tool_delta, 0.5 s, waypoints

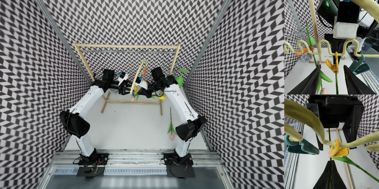R -25 474 401, -77 62 14, 17 -2 99, 4. L -67 447 423, 98 16 -10, -9 -6 -99, 60. Camera 795, -1 77 63, 100 1 0

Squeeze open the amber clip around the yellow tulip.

R497502501500498501496 L499499500500500500499
